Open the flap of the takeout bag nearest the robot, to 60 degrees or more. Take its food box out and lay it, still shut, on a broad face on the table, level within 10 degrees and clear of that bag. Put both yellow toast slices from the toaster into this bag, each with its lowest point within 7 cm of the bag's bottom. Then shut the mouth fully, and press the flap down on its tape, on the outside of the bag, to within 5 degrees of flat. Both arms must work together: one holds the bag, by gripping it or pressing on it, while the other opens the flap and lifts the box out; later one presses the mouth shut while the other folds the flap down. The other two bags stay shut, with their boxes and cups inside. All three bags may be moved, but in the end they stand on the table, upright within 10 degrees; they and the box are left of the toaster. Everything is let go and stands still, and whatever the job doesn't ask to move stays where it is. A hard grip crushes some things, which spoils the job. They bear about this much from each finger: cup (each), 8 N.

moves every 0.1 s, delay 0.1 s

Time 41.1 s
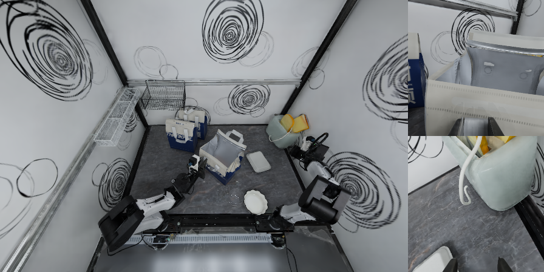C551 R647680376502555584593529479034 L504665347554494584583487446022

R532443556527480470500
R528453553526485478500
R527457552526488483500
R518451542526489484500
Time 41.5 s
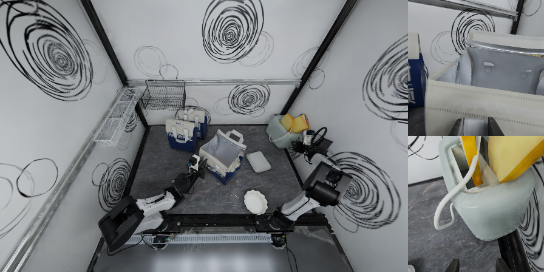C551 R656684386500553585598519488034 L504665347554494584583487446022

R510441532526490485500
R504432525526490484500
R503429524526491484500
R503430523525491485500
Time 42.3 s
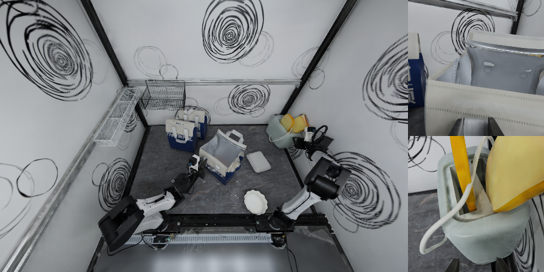C551 R659679394497543590599514496034 L504665347554494584583487446022

R502467508513497491500
R503474507510499493500
R504482505507500494500
R504489504505500496500
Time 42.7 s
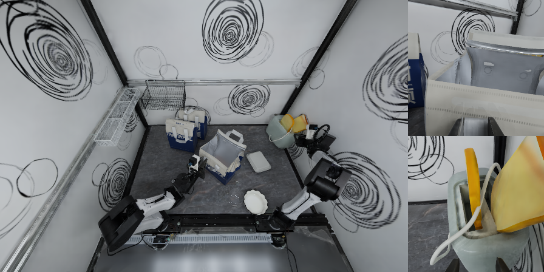C551 R659672395496535593600509501034 L504665347554494584583487446022

R503494503503501498500
R502497501
hold
R501502500
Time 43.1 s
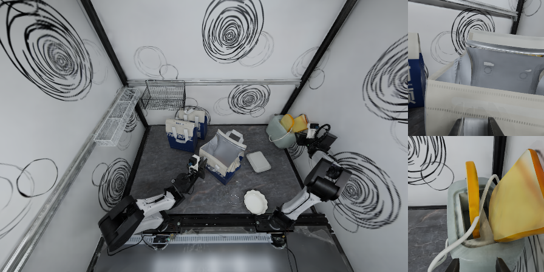C551 R659670396497532595600506501034 L504665347554494584583487445022

R501502500
R501502500
R501503500
R501503500
R501502500
R501502500
R500502500
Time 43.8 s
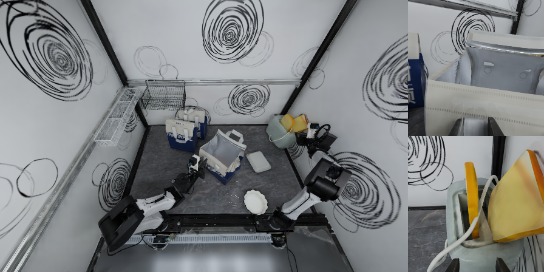C551 R660670396497532595600506501034 L504665347554494584583487445022

R500502500
R500502500
R497504515
R494508530499500499500
R494512541
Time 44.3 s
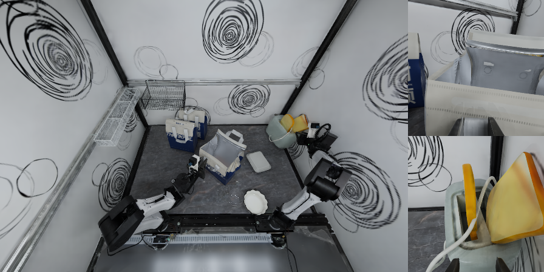C551 R660668397499531595600505499034 L504665347554494584583487445022

R490523546498501500500
R493529542497501501500
R499527537498502501500
R503522534
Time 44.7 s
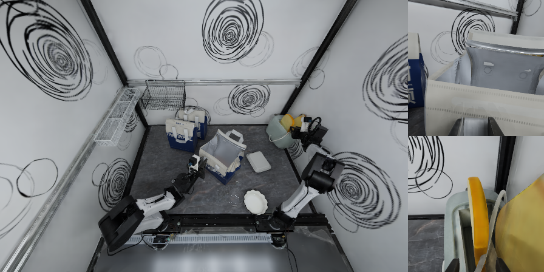C551 R657672412498532595600504500034 L504665347554494584583487445022

R503520533
R501518524
R499517514
R498516506
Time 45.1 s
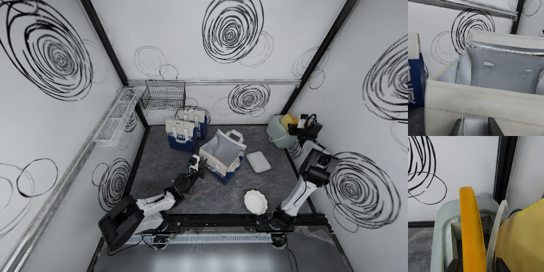C551 R658673419500532595600504499034 L504665347554494584583487445022

R499514504
R499514505498500500473
R499515506498500500473
R498513505499499500487
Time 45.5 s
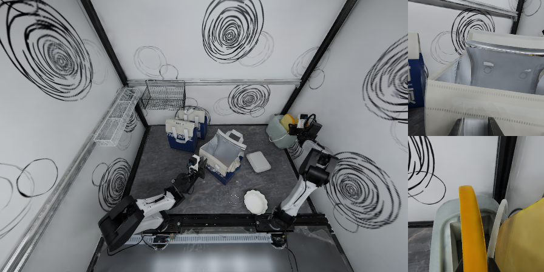C551 R658674420500532595600504499010 L504665347554494584583487445022

R498513504
R499494502498499501500
R499476501498497501500
R498458499498496501491
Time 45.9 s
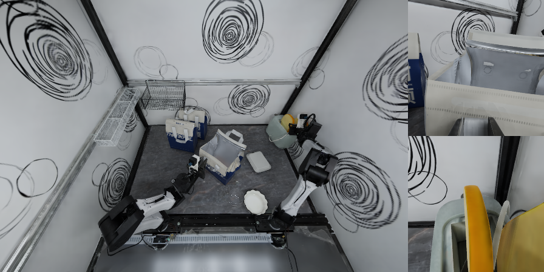C551 R658673420499534594600505500010 L504665347554494584583487445022

R498442496500496500491
R483438483501493499491
R467440469501491498491
R447446451500489498492
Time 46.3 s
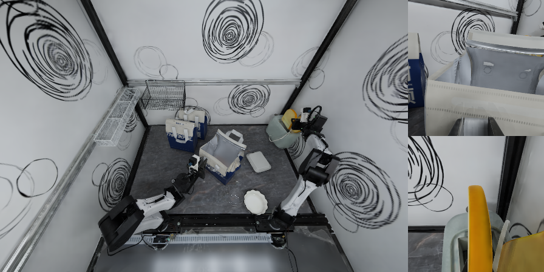C551 R656660420495535594600505503009 L504665347554494584583487445022

R433446440500487499492
R423451437499485499492
R421457438498484499492
R423465438497484499492
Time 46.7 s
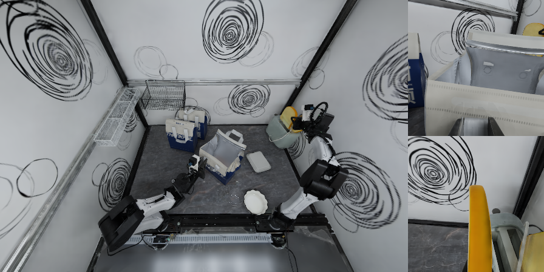C551 R636641403486533593599502514009 L504665347554494584583487445022

R425472437495485499492
R425475436495486500492
R425475435494486500492
R427476434494486500492
